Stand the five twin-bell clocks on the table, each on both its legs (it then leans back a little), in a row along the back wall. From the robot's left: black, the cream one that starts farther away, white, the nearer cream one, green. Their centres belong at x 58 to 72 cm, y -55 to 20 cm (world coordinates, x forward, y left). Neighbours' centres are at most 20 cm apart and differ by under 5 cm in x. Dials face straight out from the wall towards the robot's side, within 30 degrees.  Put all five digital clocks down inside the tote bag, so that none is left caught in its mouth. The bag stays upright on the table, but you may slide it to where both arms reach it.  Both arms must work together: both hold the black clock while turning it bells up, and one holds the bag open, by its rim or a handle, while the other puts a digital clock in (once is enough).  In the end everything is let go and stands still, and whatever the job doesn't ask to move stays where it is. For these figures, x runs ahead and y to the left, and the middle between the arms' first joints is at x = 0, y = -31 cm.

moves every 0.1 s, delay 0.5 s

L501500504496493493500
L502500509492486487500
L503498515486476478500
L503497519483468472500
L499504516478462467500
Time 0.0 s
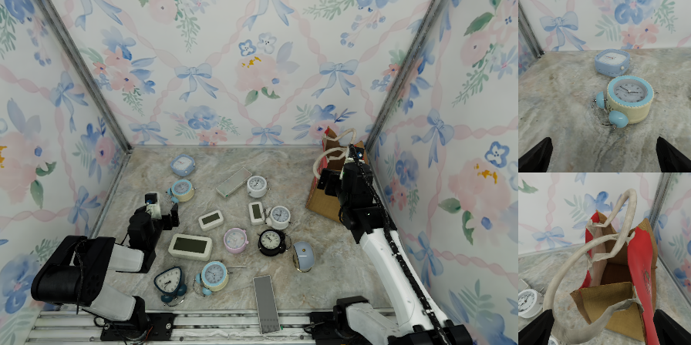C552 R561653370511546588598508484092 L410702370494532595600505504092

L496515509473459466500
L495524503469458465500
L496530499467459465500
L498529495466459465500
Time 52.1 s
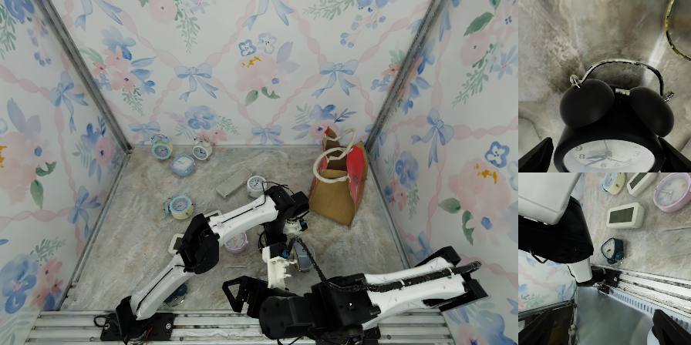C552 R487656287427557539564577506091 L507717341489599497521500402091

L501496500
L501496499
L501494499
L501494499
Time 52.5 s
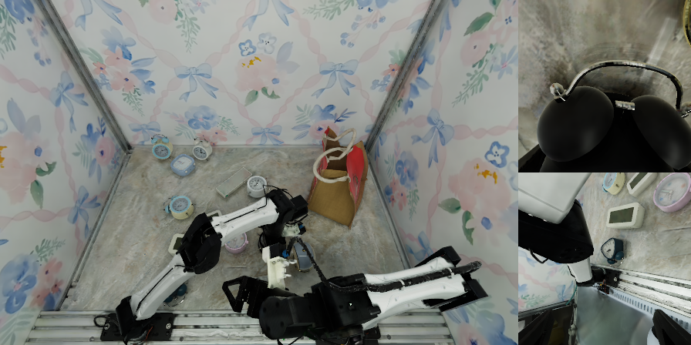C552 R487656287427557539564577506091 L507719340489599497521499402091

L501494499
L501493500
L501493500
L501495500
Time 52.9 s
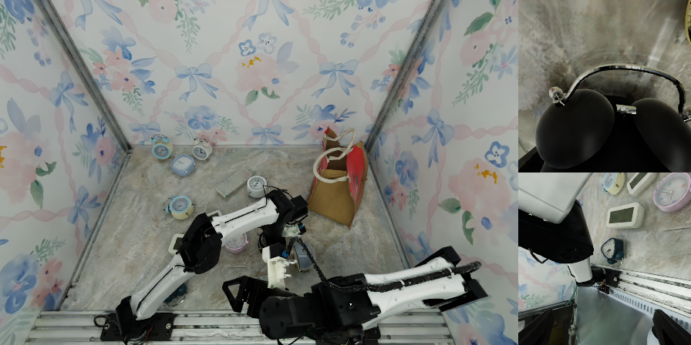C552 R487656287427557539564577506091 L507719340489599497521499402091

L501498500
hold
hold
hold
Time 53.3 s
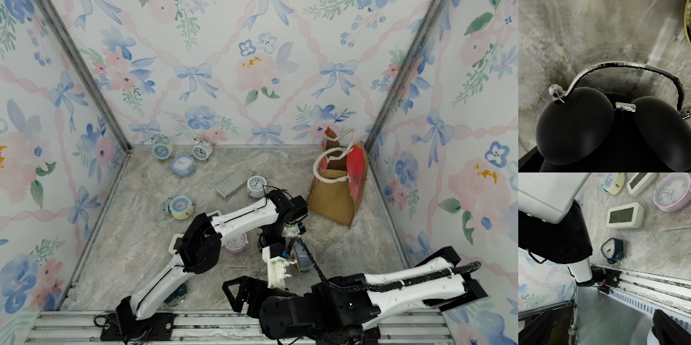C552 R487656287427557539564577506091 L507718340490599497521500402091

L500501500499500501476
L500501500499500501476
L500502500499500501484
L499505499499500501484
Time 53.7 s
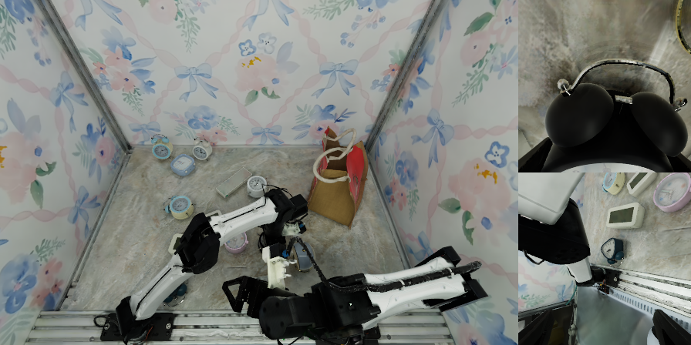C552 R487656287427557539564577506091 L507717341490600498521500402091

L497506498499500502484
L498506498
L498506498
L498491499501500499490
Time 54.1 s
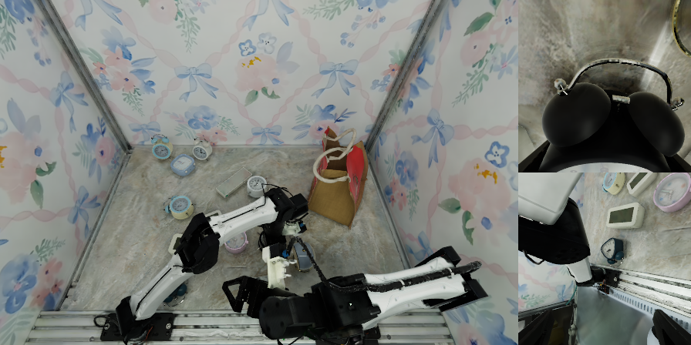C552 R487656287427557539564577506091 L508716341491600499521500402085

L499474500503500496490
L499458500504500493490
L501442501507500489490
R495507513503505506483 L487432507508490488490
R490513527506510511483 L472432511507480488490
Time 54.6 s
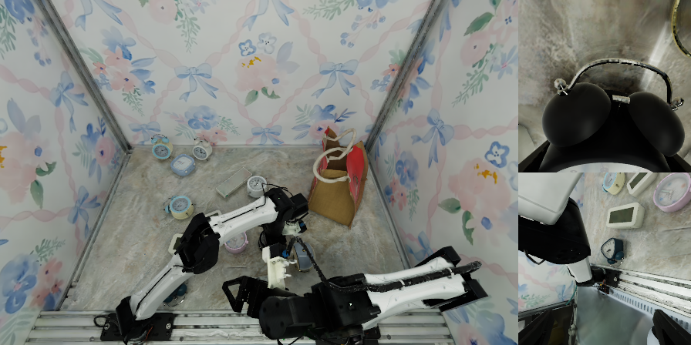C552 R487656287427557539564577506091 L508717341491600498521500402085

R483523547510518520491 L451439520505465490490
R478522561513523527500 L437445528503453491490
R473515567516526535500 L430449531503446492490
R469506568518527540500 L429450528502444492490
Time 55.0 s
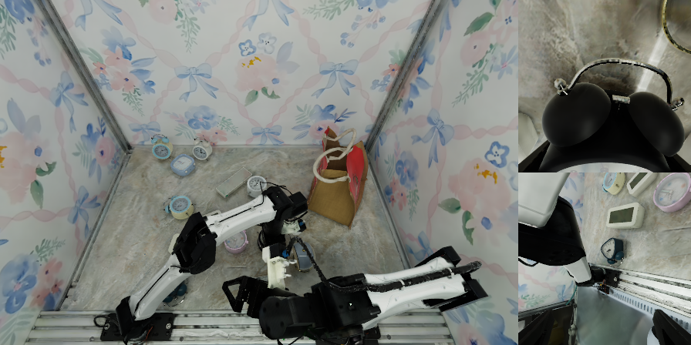C552 R487656287427556539563577506084 L506709340494600500522502402085

R467499569519527543500 L433452521501447493490
R469499575521529547500 L436454517501449494490
R472497579520528545500 L448462511500458495490
R475496583519526543500 L459468507500466495490
